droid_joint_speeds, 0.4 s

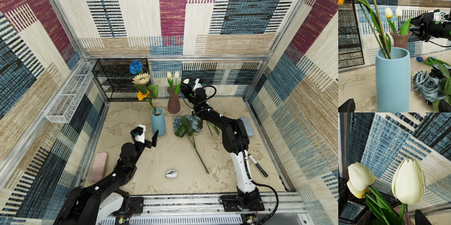R joints 22 135 108 30 -5 60, 641 -34 236, 89 45 3, 24 -43 -87, 47. L joints -20 64 15 49 3 0, 329 172 202, 92 -39 -1, -39 -92 0, 90. Camera -85 59 870, 62 0 -78, -2 -100 -2

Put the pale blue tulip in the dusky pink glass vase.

[-0.18, -0.83, -0.86, -0.41, -0.25, -0.29, 0.47, 0.00, 0.00, 0.00, 0.00, 0.00, 0.00, 0.00]
